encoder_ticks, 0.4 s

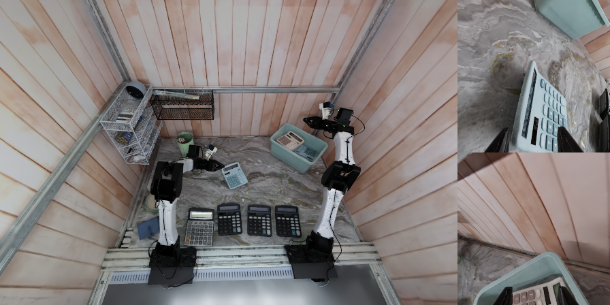R joints -21 146 150 -36 -54 0, 632 -411 255, 77 57 -31, 41 -80 -44, 38. L joints -7 126 79 -8 61 3, 450 95 69, 16 -90 -40, -60 -41 68, 41. Camera -120 66 893, 63 -2 -78, -3 -100 0
1804,3705,3752,1638,1429,2052,38,1963,3483,2947,1959,2746,2077,41

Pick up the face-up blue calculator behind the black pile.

1804,3705,3752,1638,1429,2052,38,1933,3527,2942,2022,2712,2034,42
